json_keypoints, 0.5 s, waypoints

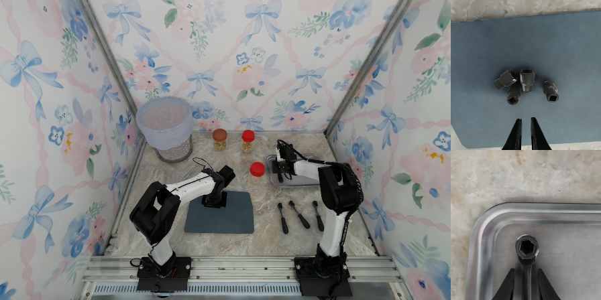R 476 -215 22, 55 3 -83, 6 -100 1, 25. L 239 117 53, 3 1 -100, -12 -99 -1, 10. Camera -117 74 901, 63 0 -78, 0 -100 1
{"right": {"points": [409.6, -218.7, 122.1, 474.7, -192.7, 22.1, 477.6, -237.8, 22.5]}, "left": {"points": [235.5, 115.4, 173.3, 237.0, 101.9, 53.2, 240.5, 131.2, 53.6]}}

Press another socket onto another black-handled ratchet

{"right": {"points": [395.1, -218.3, 148.5, 460.1, -192.0, 48.4, 463.0, -238.2, 48.8]}, "left": {"points": [240.6, 114.5, 143.7, 242.2, 100.0, 23.8, 246.2, 128.5, 23.8]}}
